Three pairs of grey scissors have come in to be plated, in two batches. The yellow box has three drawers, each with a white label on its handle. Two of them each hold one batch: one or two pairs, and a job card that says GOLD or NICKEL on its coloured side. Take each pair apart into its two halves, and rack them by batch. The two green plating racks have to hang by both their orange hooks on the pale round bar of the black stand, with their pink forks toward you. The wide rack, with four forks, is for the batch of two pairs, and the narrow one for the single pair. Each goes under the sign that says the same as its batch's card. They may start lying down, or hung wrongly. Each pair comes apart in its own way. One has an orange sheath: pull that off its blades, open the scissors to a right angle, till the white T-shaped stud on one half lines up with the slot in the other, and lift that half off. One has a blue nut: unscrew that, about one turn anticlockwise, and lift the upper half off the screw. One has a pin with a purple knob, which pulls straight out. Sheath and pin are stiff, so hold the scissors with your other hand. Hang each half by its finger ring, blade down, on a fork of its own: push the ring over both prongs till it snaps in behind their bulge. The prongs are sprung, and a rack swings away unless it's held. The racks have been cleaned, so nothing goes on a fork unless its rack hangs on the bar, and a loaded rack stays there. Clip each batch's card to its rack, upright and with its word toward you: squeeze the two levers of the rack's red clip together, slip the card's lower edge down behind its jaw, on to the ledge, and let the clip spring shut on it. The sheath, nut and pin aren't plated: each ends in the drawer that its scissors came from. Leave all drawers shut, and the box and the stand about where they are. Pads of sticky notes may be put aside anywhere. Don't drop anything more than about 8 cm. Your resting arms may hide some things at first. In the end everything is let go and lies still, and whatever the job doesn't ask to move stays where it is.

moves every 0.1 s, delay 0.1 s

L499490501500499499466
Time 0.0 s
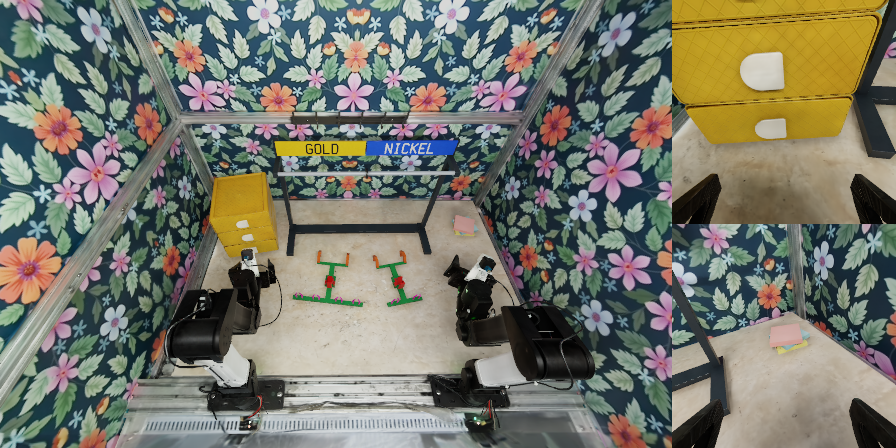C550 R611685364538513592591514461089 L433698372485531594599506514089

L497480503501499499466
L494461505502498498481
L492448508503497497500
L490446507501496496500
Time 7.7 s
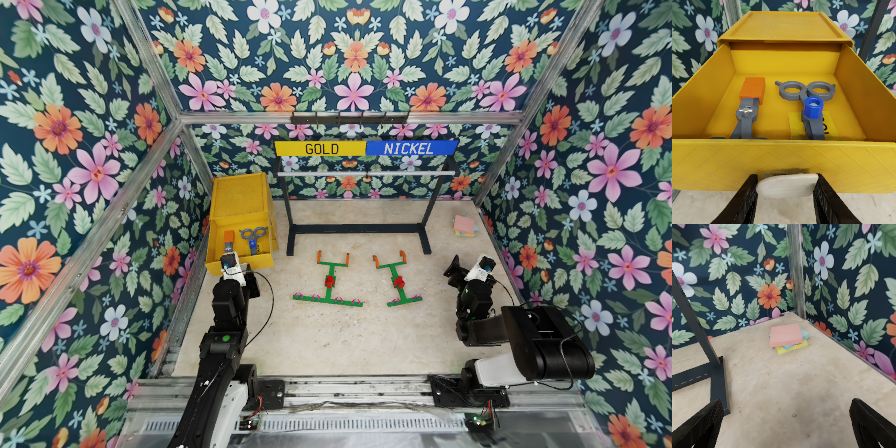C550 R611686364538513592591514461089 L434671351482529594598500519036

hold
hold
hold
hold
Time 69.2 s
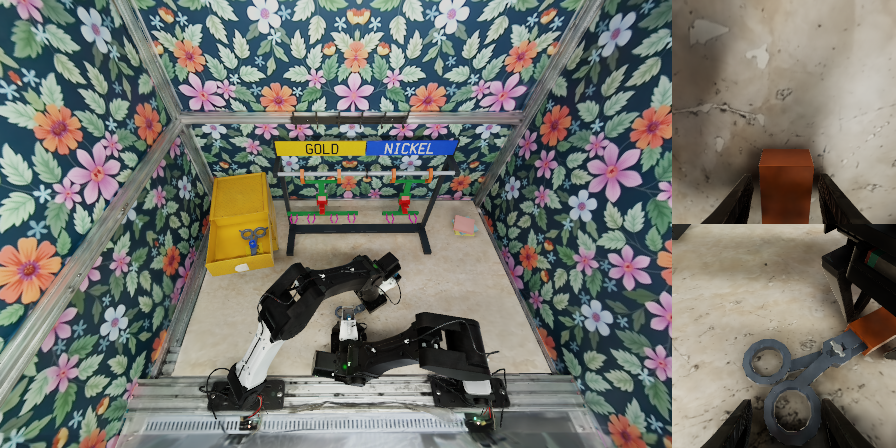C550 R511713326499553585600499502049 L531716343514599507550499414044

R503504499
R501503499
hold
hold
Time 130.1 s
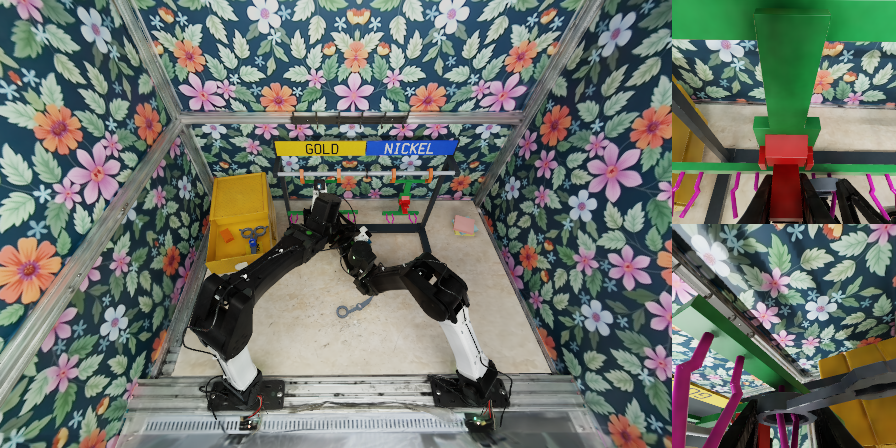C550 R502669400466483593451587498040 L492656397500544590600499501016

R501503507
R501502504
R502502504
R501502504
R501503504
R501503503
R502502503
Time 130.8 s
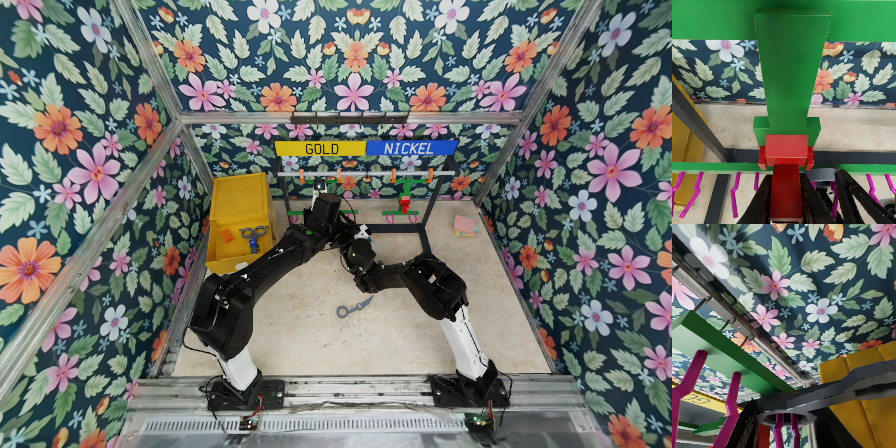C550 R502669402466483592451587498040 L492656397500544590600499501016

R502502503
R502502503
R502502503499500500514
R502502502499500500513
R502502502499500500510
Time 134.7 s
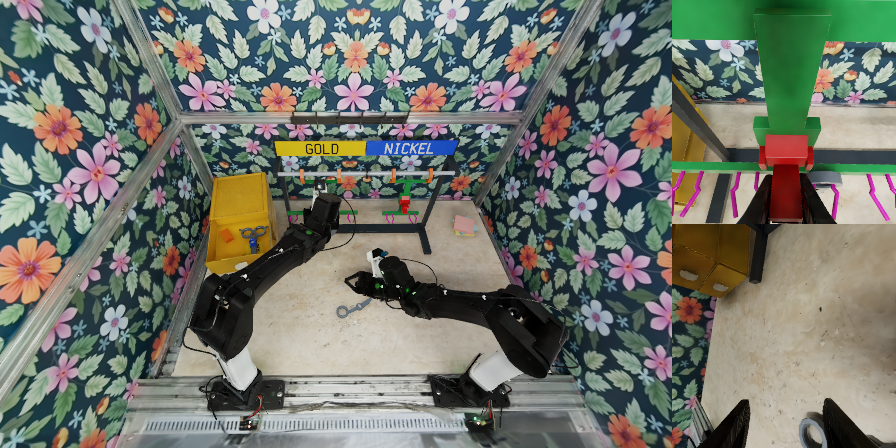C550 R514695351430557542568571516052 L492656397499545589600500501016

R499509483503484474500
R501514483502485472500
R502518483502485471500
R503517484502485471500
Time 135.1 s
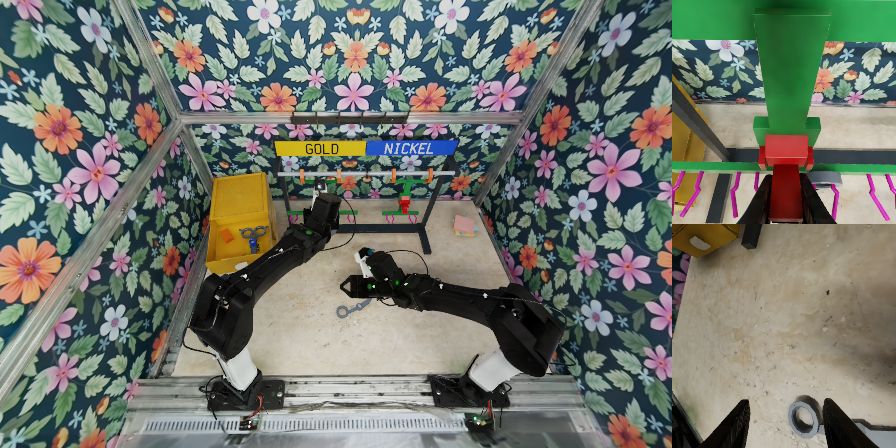C550 R511696347438571533578555529052 L492656397499545589600500501016

R503515484502485472500
R504514484502485472500
R504514483502485472500
R504514483501486472500
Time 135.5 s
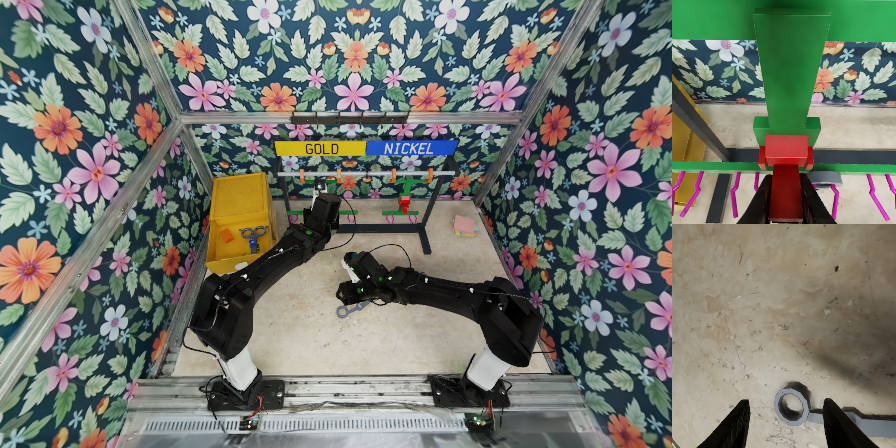C550 R509700343453584526584535542052 L492656397499545589600500501016

R507510487501489478500
R508508489501491481500
R510507490501492482500
R506505491502492483500
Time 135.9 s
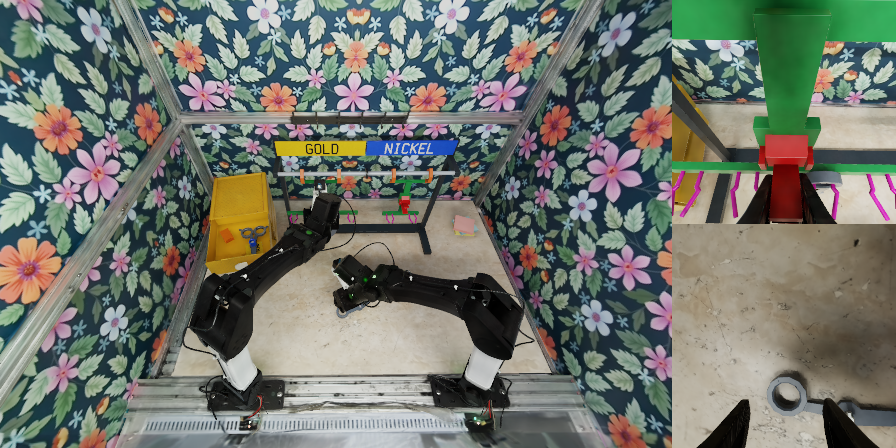C550 R508704340467592521584518551052 L492656397499545589600500501016

R504504491502492485500
R505503491501492486500
R505503491501493486500
R504503492501493487500
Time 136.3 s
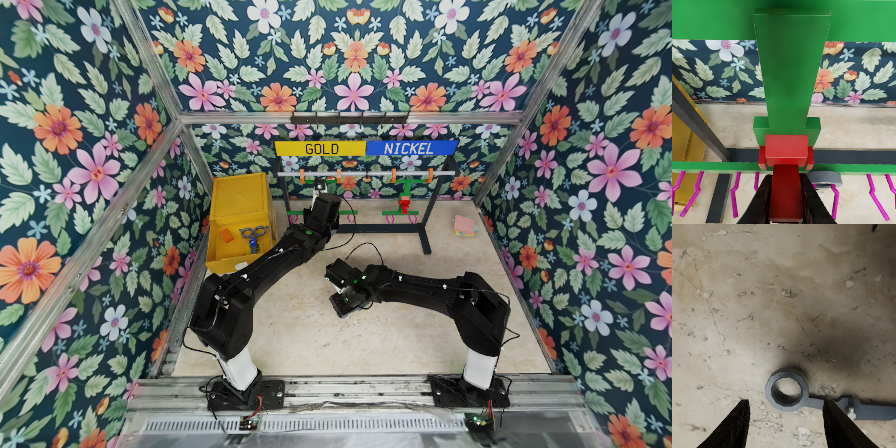C550 R507706338477595519582508557052 L492656397499545589600500501016

R505501493501494490500
R507499495501496492500
R507497498501497495500
R505497499502498496500
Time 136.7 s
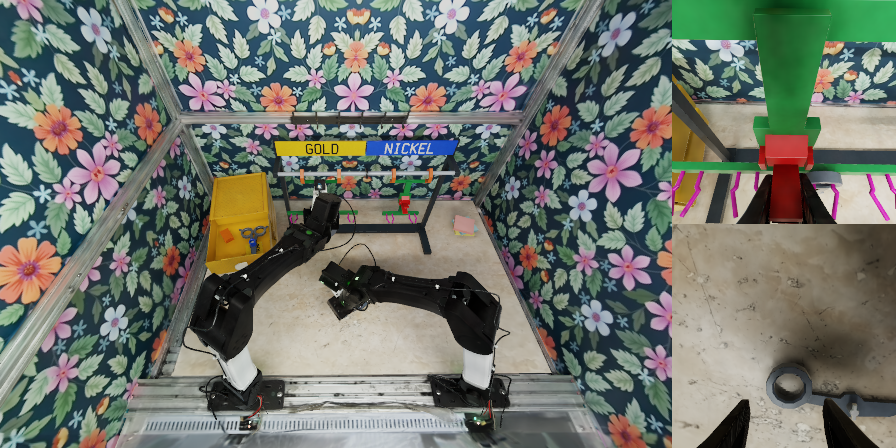C550 R507707336483597518580503560052 L492656397500545589600500501016

R504497499502498497500
R504497499501498497500
R503497498501498497500
R501497499
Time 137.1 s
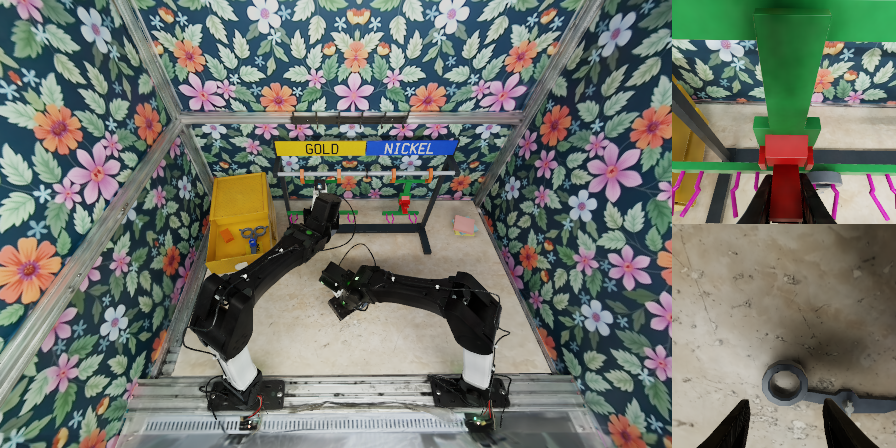C550 R508707336485597519579501561052 L492656397500545589600500501016

R500498499
hold
hold
hold
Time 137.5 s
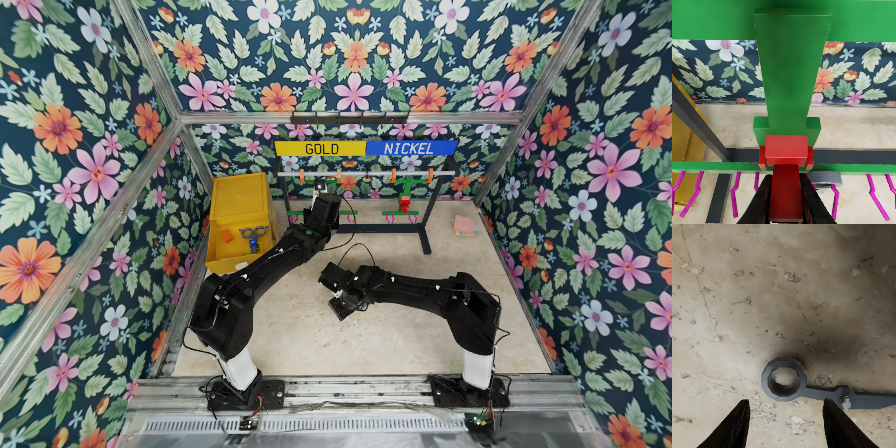C550 R508706336486597519579499562052 L492656397500545589600500501016

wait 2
R498507501
R498513502
R497518502
R498519502
R501519500
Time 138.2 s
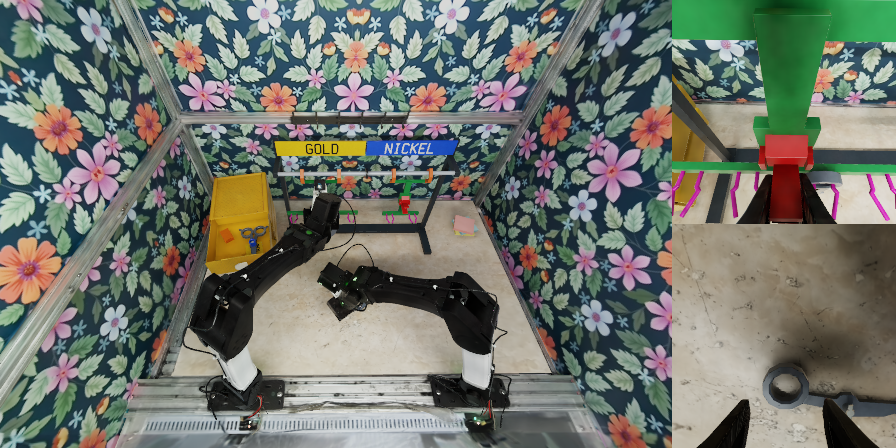C550 R507708336485597520579499562052 L492656397500545589600500501016

R502518499
R503518499
R503519499
R503519499
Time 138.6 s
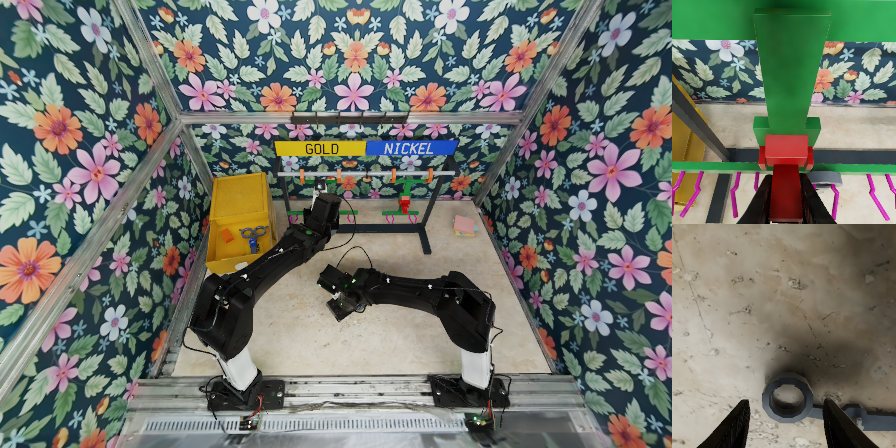C550 R507711337485597520579500562052 L492656397500545589600500501016

R504518499
R504515499
R504512499
R504510498
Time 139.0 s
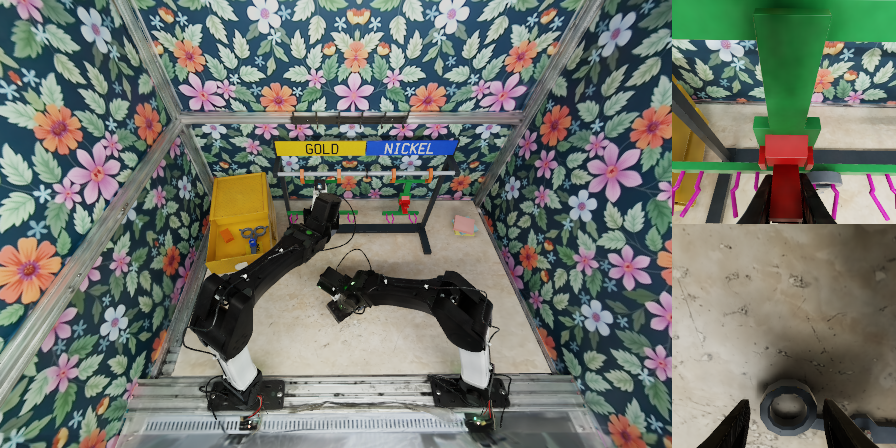C550 R506713337485597520579500562052 L492656397500545589600500501016

R505509498
R505510498
R505510498
R504508498
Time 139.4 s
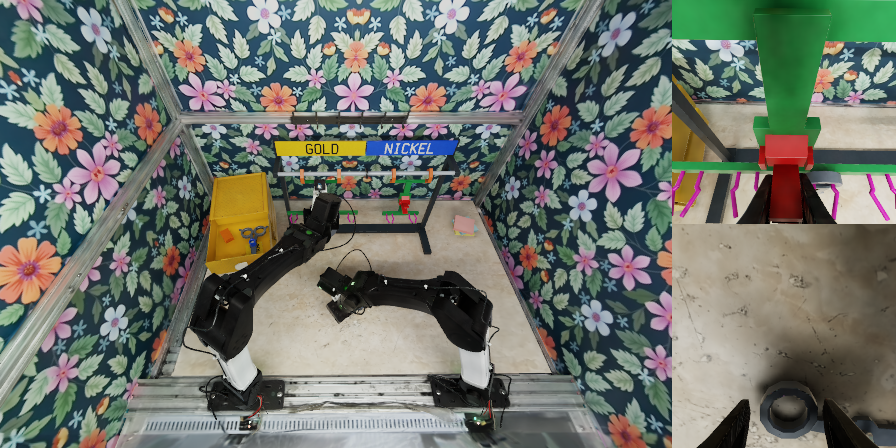C550 R507714337485597520579500562052 L492656397500545589600500501016

R502505500
R501502500
hold
hold
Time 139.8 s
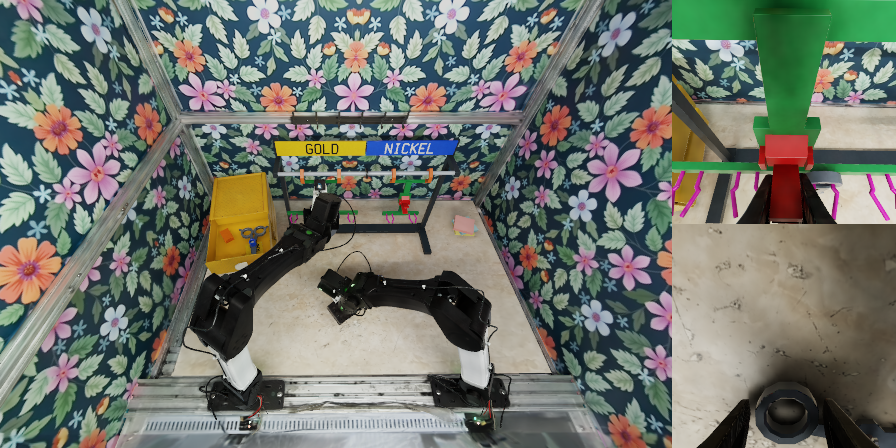C550 R507716336486597519579499562052 L492656397500545589600500501016

R501500500500500500475
R501500500500500500475
R501499500500500500487
R500499500500500500488
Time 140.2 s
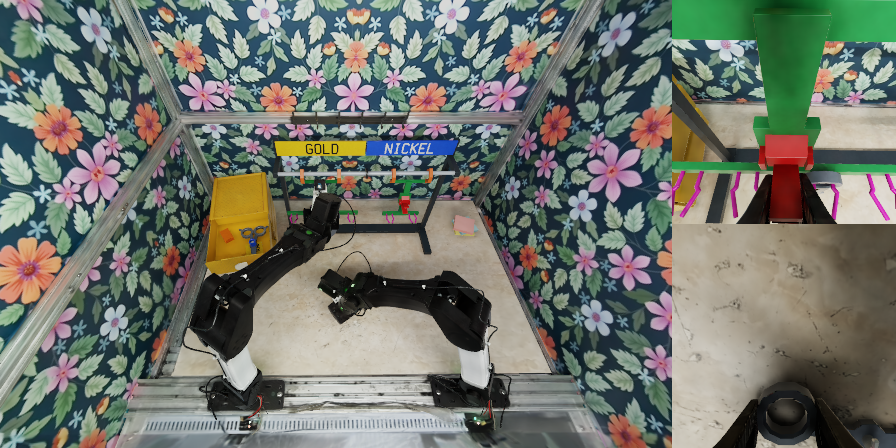C550 R507716336486597519579499562040 L492656397500545589600500501016

R500499500500500500488
R500499500500500500488
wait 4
R500487500
R500475500
R501461502502503504490
R501449504505506509490
R502449507509511515490
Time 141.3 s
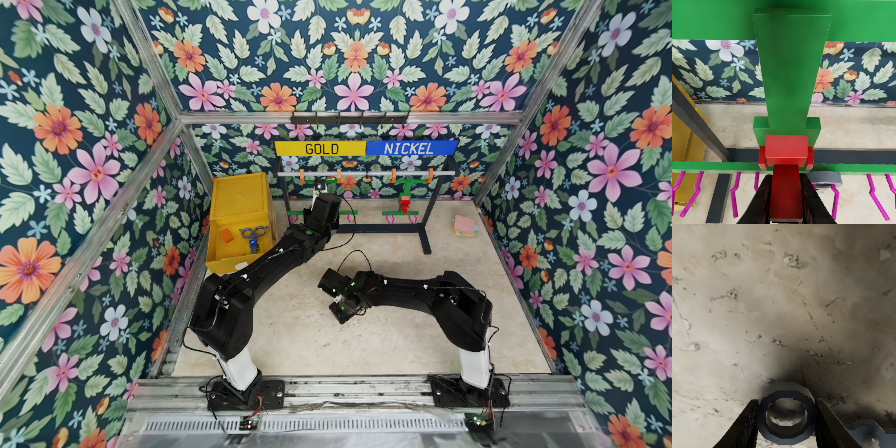C550 R509713335487597518579499562040 L492656397500545589600500501016

R504457509511515518490
R507471510511518519490
R504477513511520520490
R500474516513521522490
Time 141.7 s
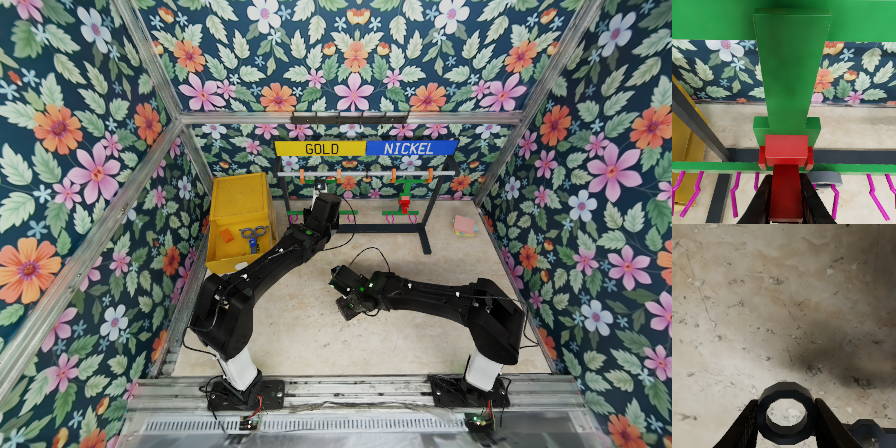C550 R512703335477593528585504553040 L492656397500545589600500501016

R496469519514521524490
R495467521515521525490
R494466522515521526490
R495467522515521526490
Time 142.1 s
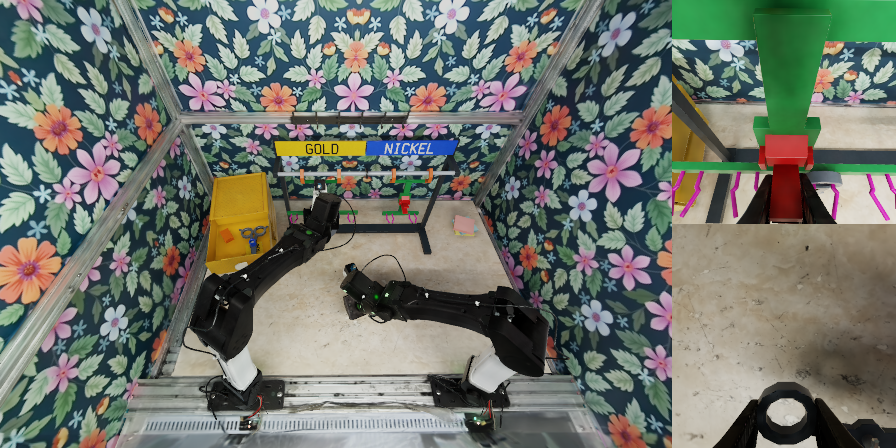C550 R515700338469586541591514539040 L492656397500545589600500501016

R495466522516522526490
R495465523516522526490
R495464523516522526490
R494463522516521527490
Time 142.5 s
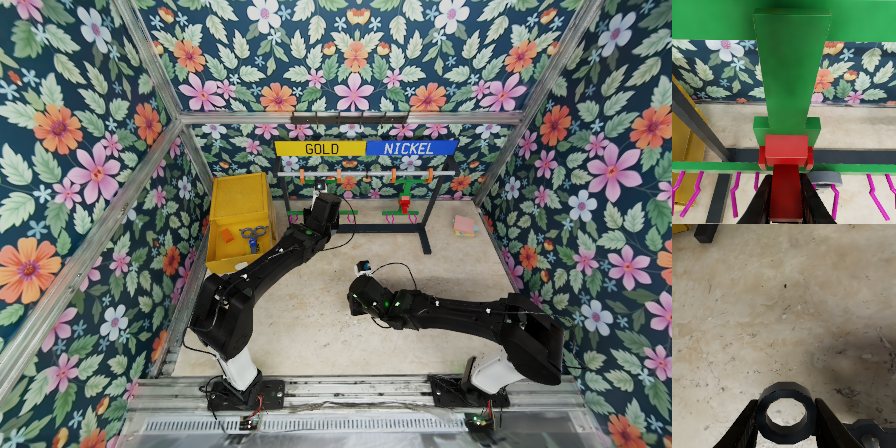C550 R517697342465575557594526524040 L492656397500545589600500501016

R493462521516521527490
R494462522517521528490
R494461522517521528490
R496462522517521528490
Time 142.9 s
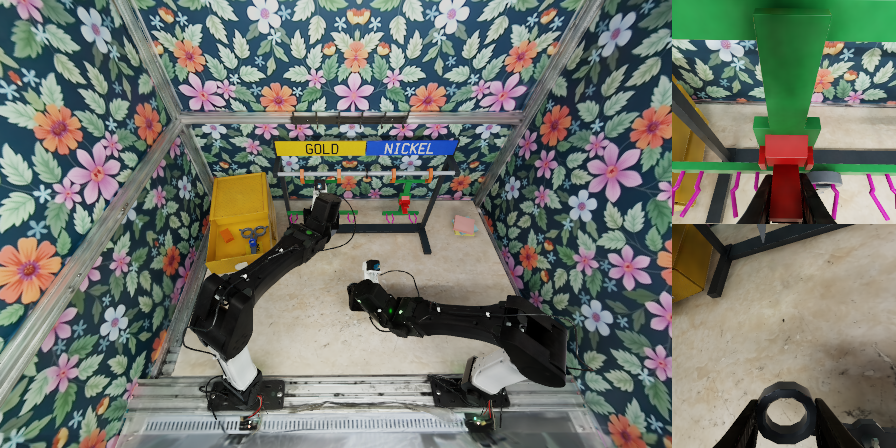C550 R517693347465561571591539511040 L492656397500545589600500501016

R496463522516521527490
R496467522516521527490
R497471521515520526490
R499472521515520526490
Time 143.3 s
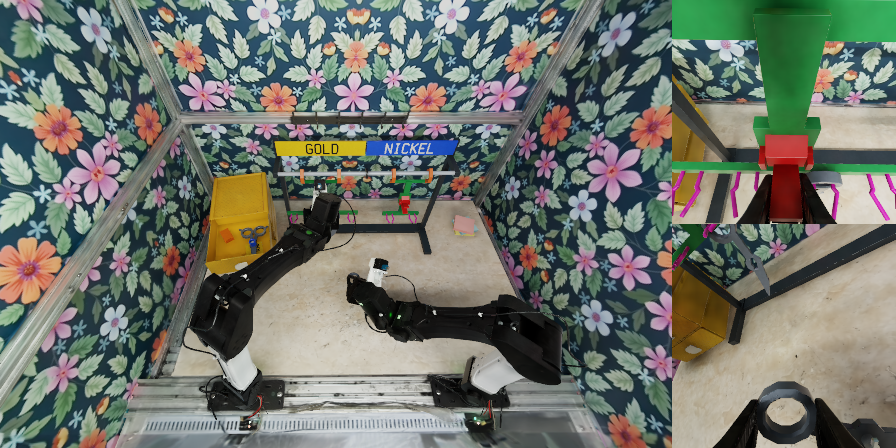C550 R517687352469544584583555502040 L492656397500545589600500501016

R499470521515520527490
R499469522516520527490
R499469522516520527490
R498466522516520528490
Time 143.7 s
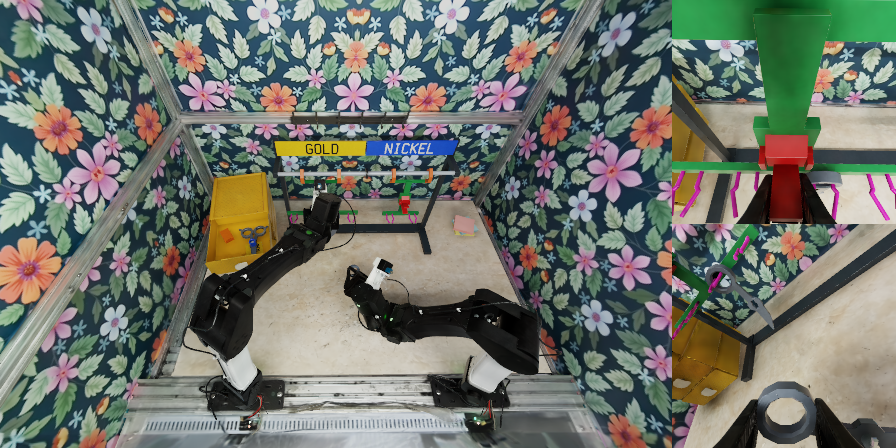C550 R517686358478529593573568495040 L492656397500545589600500501016

R497462524516520529490
R497460525517520530490
R499463525517520529490
R502467525516520528490
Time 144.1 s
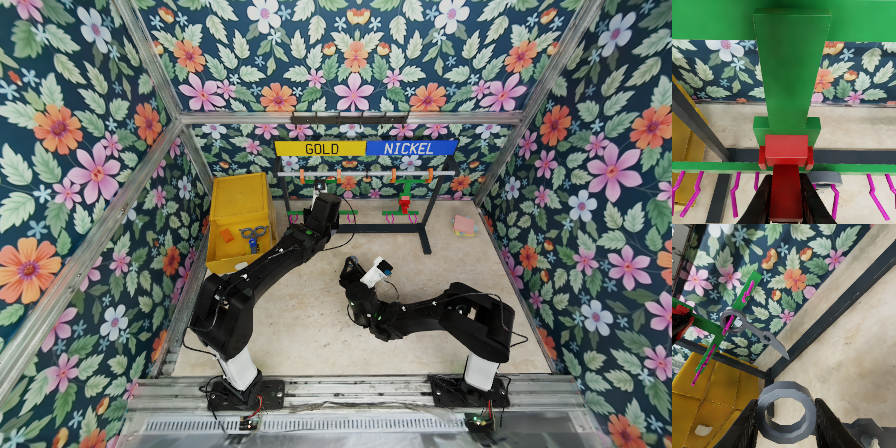C550 R516681364491515599558581493040 L492656397500545589600500501016

R504469525516520528490
R506468527516520528490
R506470527515520527490
R506473527513517524490
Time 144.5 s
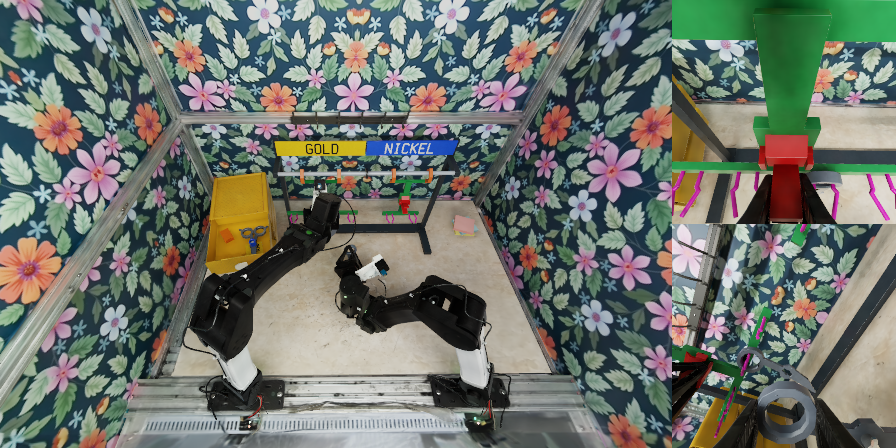C550 R515677373508501600540592496040 L492656397500545589600500501016

R506476525511513520490
R506481522509510516490
R503486514507506511490
R500490512505503507490
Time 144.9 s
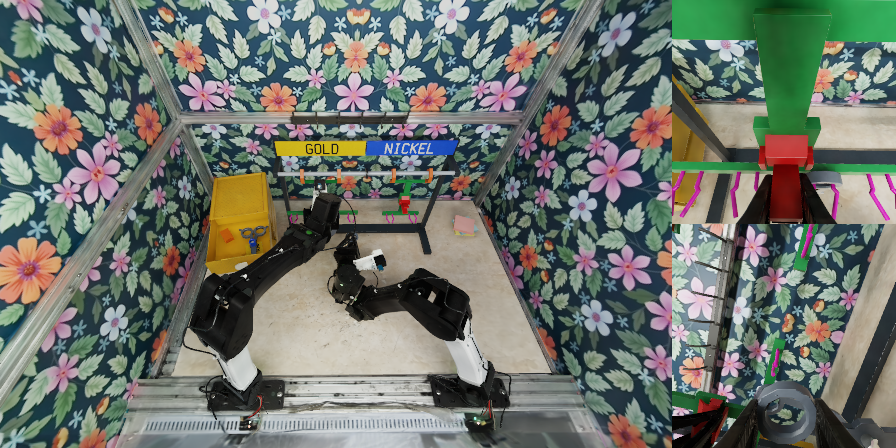C550 R517672381522495597524597500040 L492656397500545589600500501016

R499492511503501505490
R498491512503500504490
R496492512502499503490
R496494513502499503490
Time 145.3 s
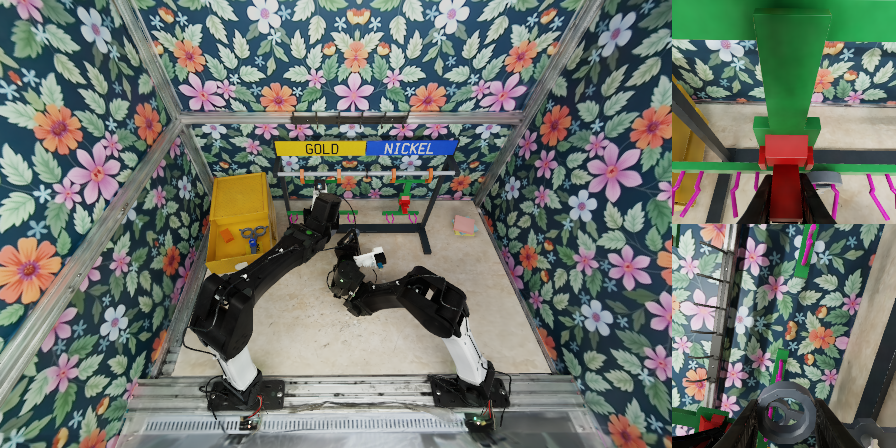C550 R518671383526493596521598501040 L492656397500545589600500501016

R494496513502498502490
R493496513502497502490
R492496510502497502490
R492495507502497502490
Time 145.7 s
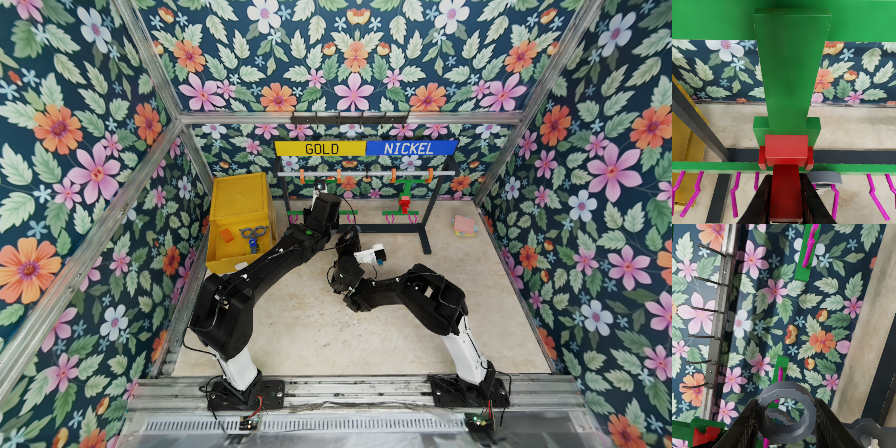C550 R519671386527493596521598501040 L492656397500545589600500501016

R492495505502497503490
R492495504502497503490
R492495504502497503490
R492495504502497503490
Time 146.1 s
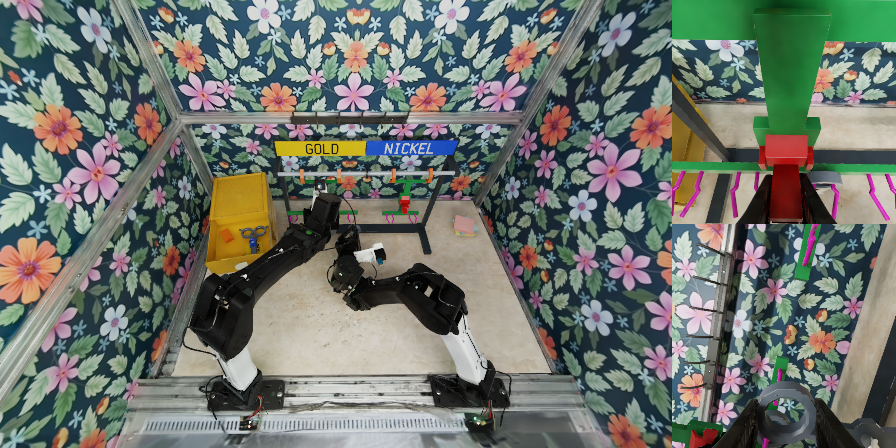C550 R519671387527494596522598500040 L492656397500545589600500501016

R494496503502497502490
R496498501
hold
hold
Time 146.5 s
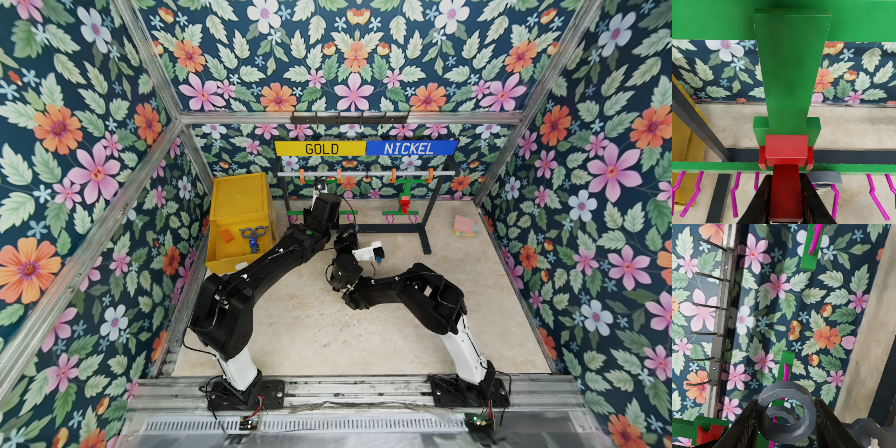C550 R517670388525493597520598502040 L492656397500545589600500501016

hold
hold
hold
R500499503501501498490
R500499506501501495490
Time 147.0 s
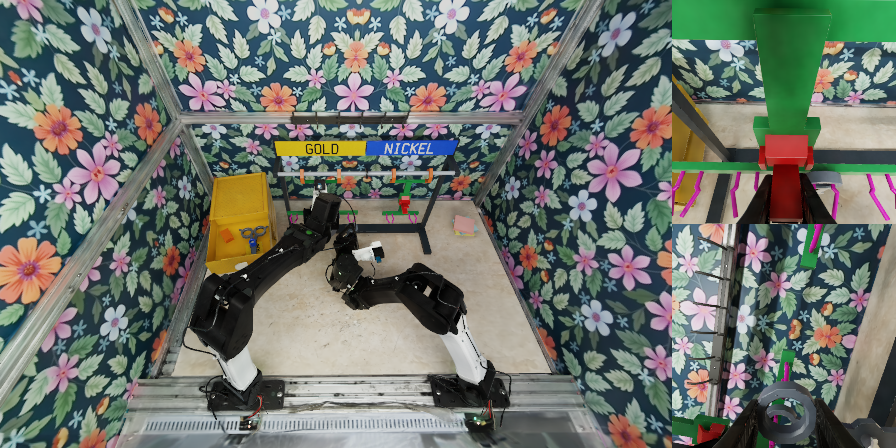C550 R517670388524492597519598503040 L492656397500545589600500501016

R499500508501502492490
R500499509501502490490
R499498509501502489490
R499497508501502489490
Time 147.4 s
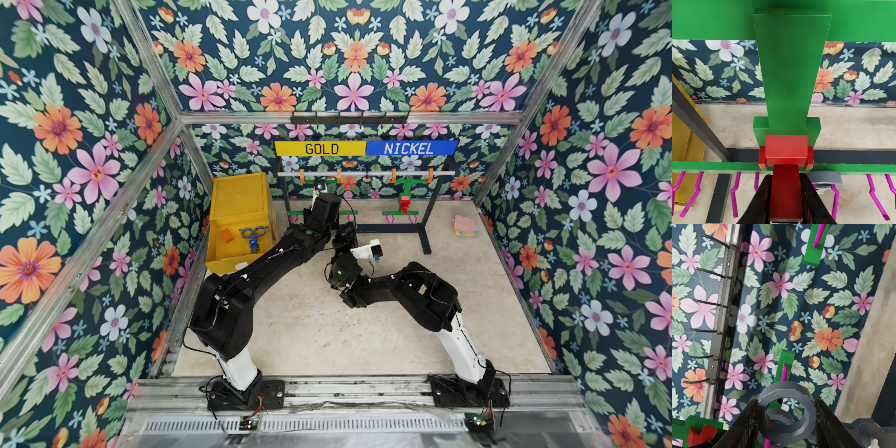C550 R516670390525490596524597504040 L492656397500545589600500501016

R500497505500501491490
R500497502500501494490
R500497501500500496490
R500498500500500497490
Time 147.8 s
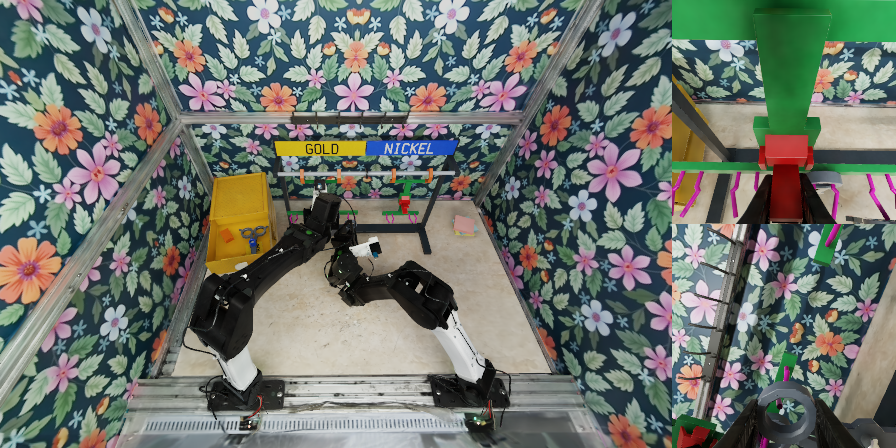C550 R516670392526488596530595504040 L492656397500545589600500501016

R500499500500500497490
R500500500499500497490
hold
hold
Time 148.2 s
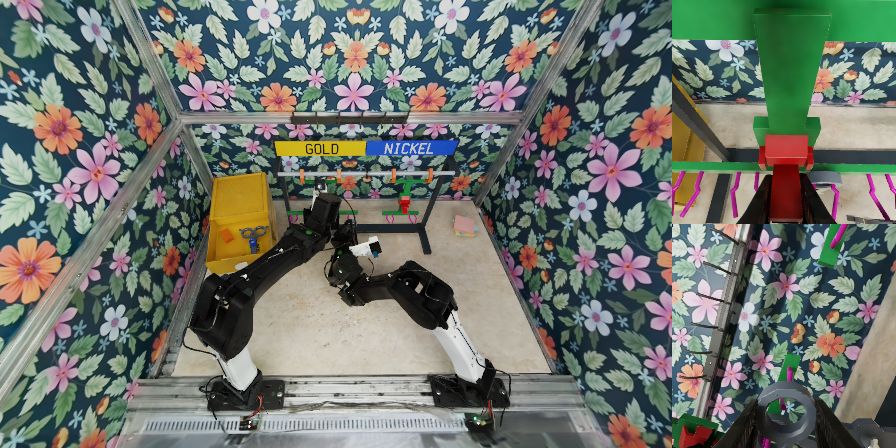C550 R516670392526487596531595505040 L492656397500545589600500501016

hold
R500500504
R501500507500501499490
R501499508
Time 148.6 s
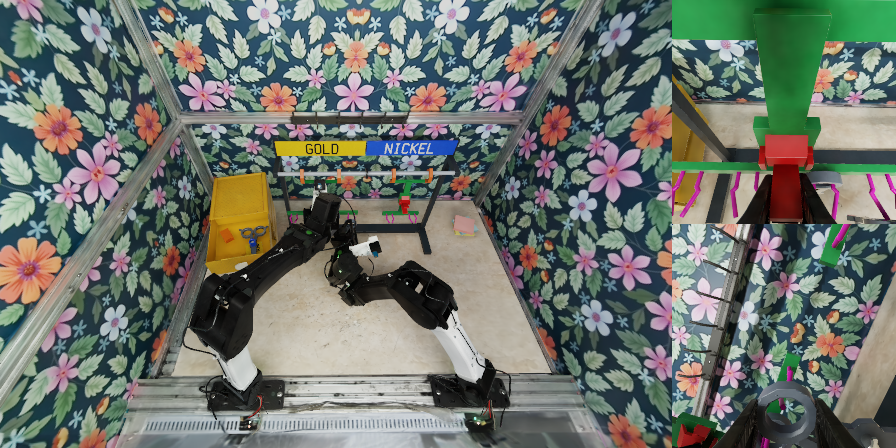C550 R516670392526487596532595504040 L492656397500545589600500501016

R500499509501501500490
R499500508
R499501508501500500490
R499501505
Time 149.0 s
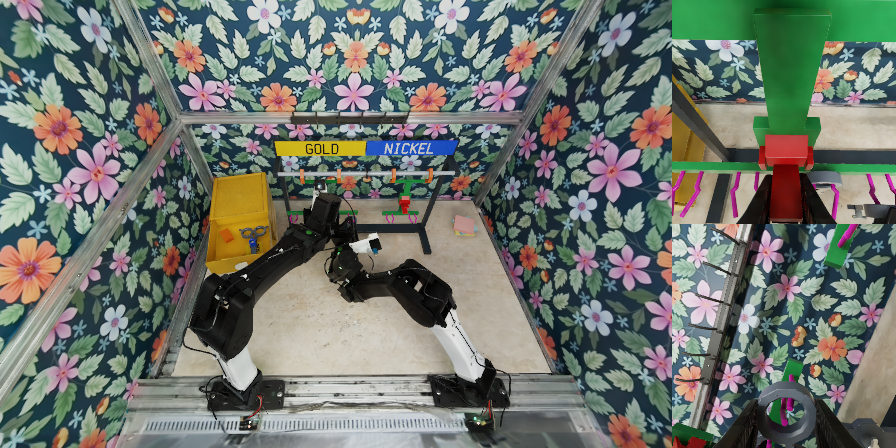C550 R517669395527486595532595505040 L492656397500545589600500501016

R499501503
hold
hold
hold
hold
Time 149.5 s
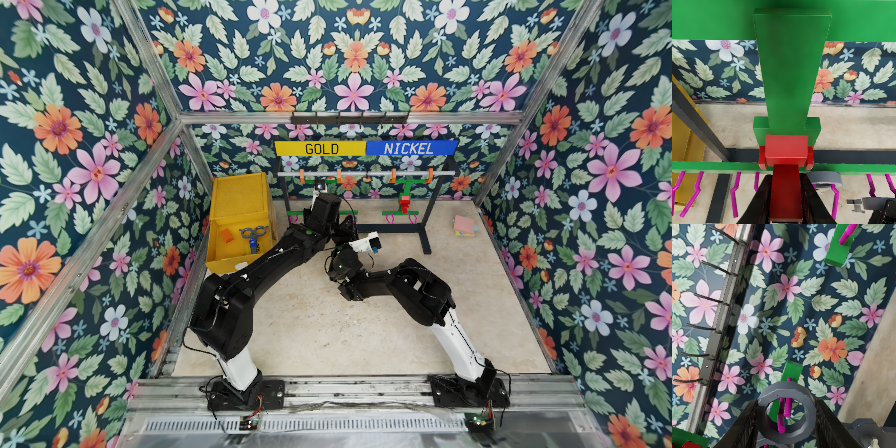C550 R517669396527486595532594505040 L492656397500545589600500501016

hold
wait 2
R500500506
R500501512
R498501515499499500490
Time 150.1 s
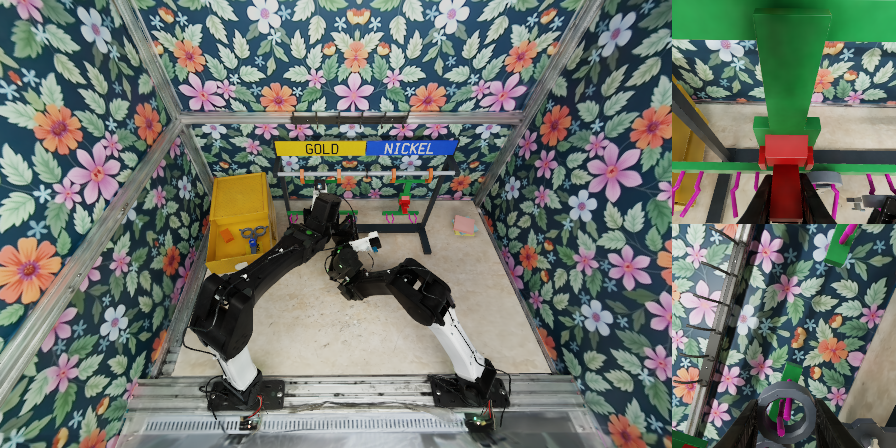C550 R517669397527486595532595505040 L492656397500545589600500501016

R498501515
R498502514499497499490
R498503510499497499490
R497504507499497500490
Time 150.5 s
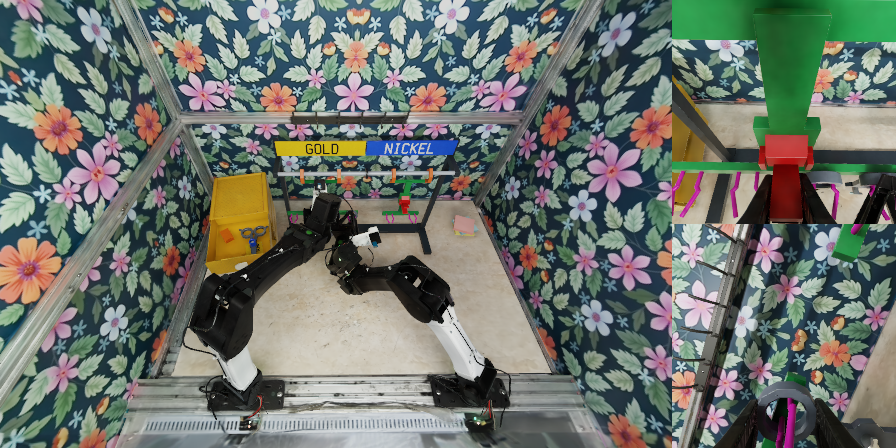C550 R517669401528486595532595505040 L492656397500545589600500501016

R496504508499497500490
R496504511499497499490
R496504513499497499490
R497504511499497499490
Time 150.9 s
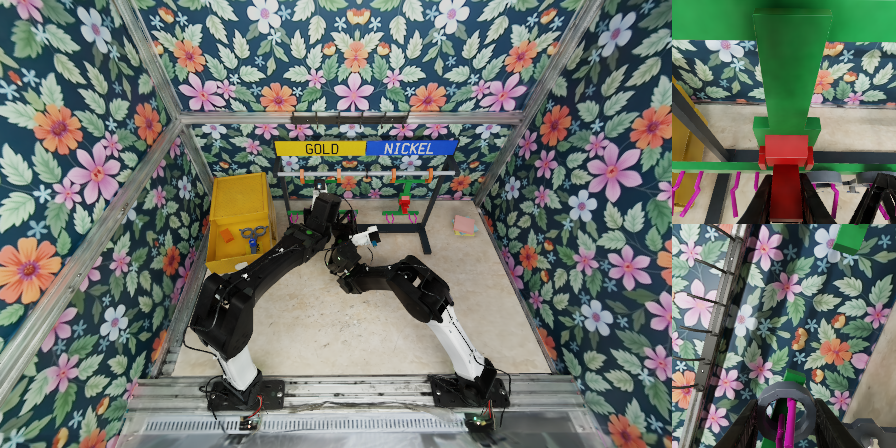C550 R517669402527486595531595505040 L492656397500544590600499501016

R498504510498497498490 L501500498
R499505509498497498490 L501500497
R499505508498497498490 L501501497
R499504508499497498490 L502501497
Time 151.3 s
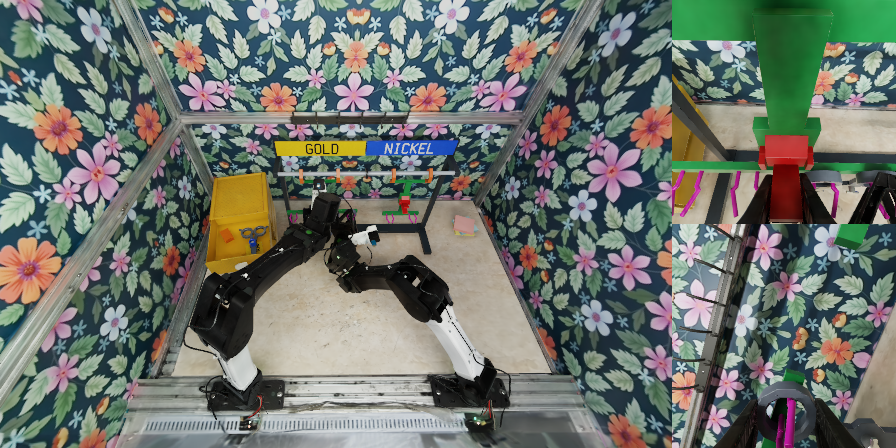C550 R516669402527486595531595505040 L491656398499544590600499501016

R499504508499497498490 L502501497
R499504508498497497490 L501500497
R499504508498497497490 L502500497
R499504511498497497490 L502500497
R499504514498497497490 L501500497
R499503517499497498490 L502501497
R500505516499497497490 L502501497
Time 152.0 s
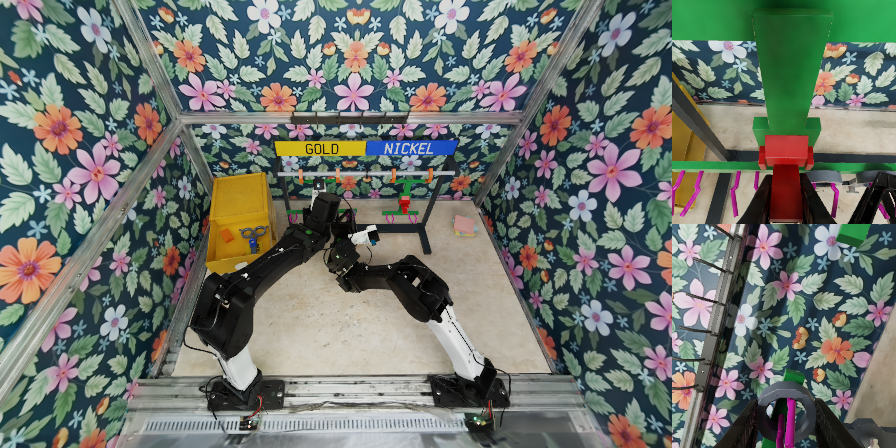C550 R516669402527486595530595505040 L491656398499544590600499502016

R501505514499497497490 L504501496
R502506513498497497490 L505501495
R502506512498497497490 L505502495
R502506512498497497490 L505501495
R503505512498497497490 L505502495
R503505512499497497490 L505502495
R503505512498497497490 L505501495
R503505512498497497490 L505502495
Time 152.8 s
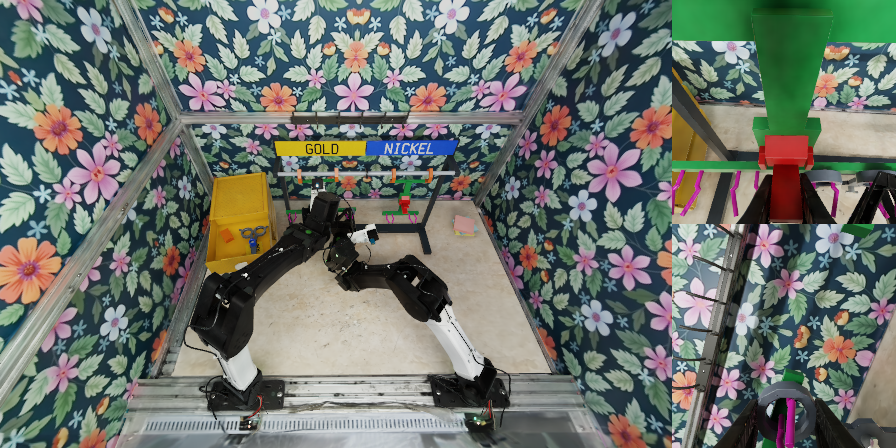C550 R515668403527486595530595506040 L490656398497543590600498504016

R502506515498497497490 L505501495
R503505518498498497490 L505501495
R503505521498498497490 L505502495
R504506519498498497490 L507502494499503501490
R505507517498498497490 L508502493498504501490
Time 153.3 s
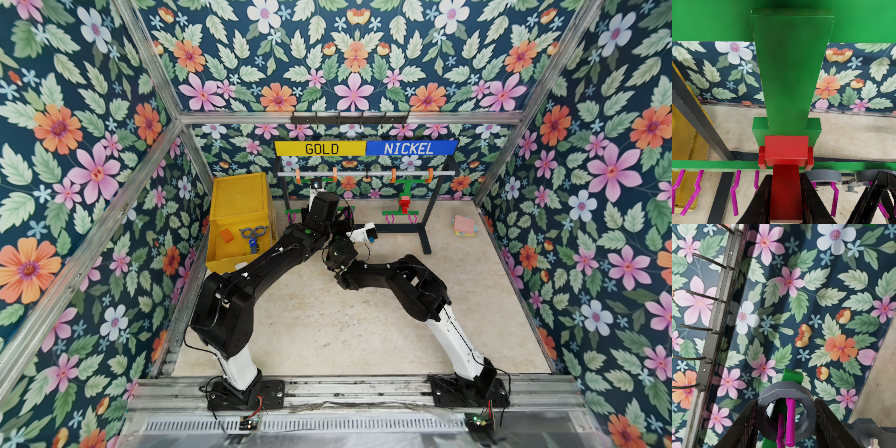C550 R514668405526486595529595506040 L489656399496543590600498505016

R506507515498498497490 L509502493498504502490
R507507515498498497490 L509503492498505502490
R507507515498498497490 L509503492498505502490
R507507515498498496490 L509503492498505502490
R507507515498499496490 L509502492498505502490
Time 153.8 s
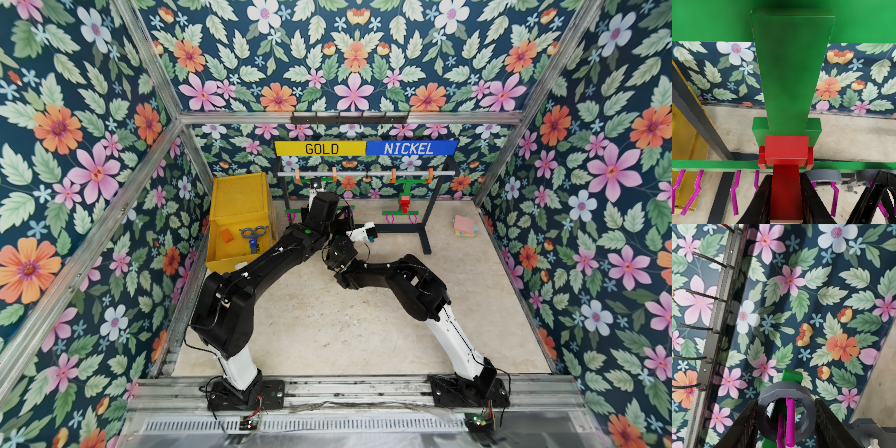C550 R514668405526486596529595506040 L489656399496542591600497506016

R507507514498499496490 L509503492497505502490
R507507514498499496490 L509503492497505502490
R507508510497499496490 L509502492497505502490
R508508506497499496490 L510502492497505502490
R508509502497499496490 L510503492497505502490
R508509498497499496490 L509503492497505502490
R508509498497499496514 L509503492497505502490
R507504498498500497513 L509502492497505502490
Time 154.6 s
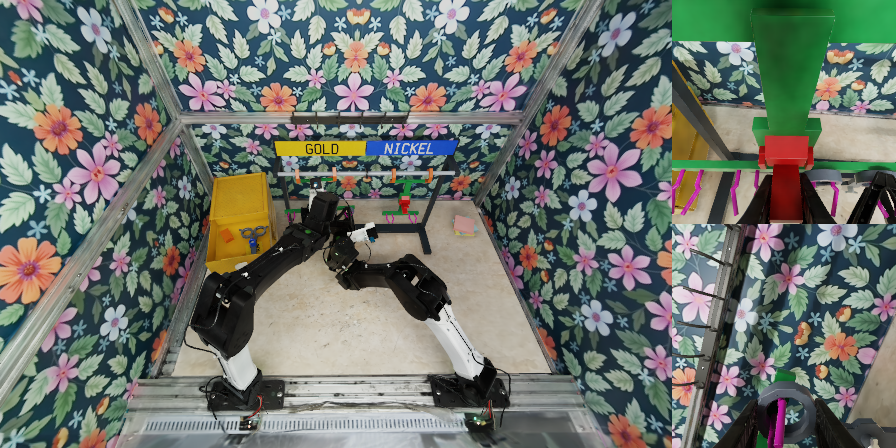C550 R515669405524485596530595507040 L489656399496542591600498506016

R507504499497501497511 L509502492498504501490
R506499498 L508502493498504501490
R505499498 L508502493498503502490
R505499497 L508502493499503502490
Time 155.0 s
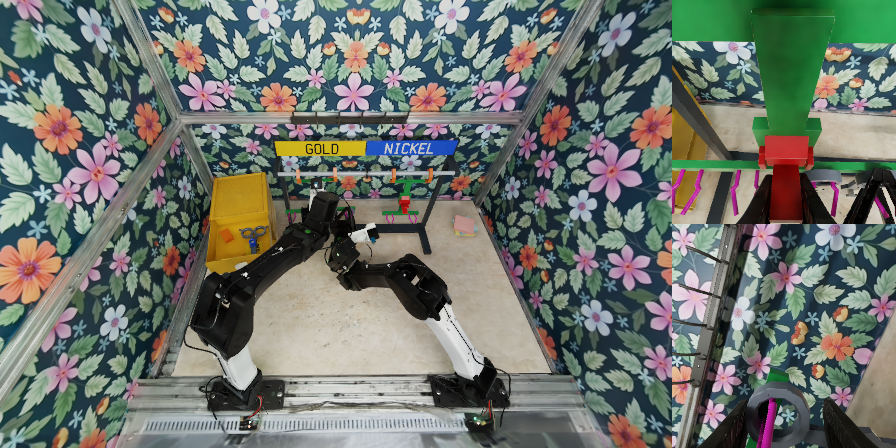C550 R515671405524486596532595506052 L490656399497543590600497504016

R505498498 L507501493499503502490
R505498498 L507502493499503502490
R505498488 L507501493499502502490
R505499480 L506501494
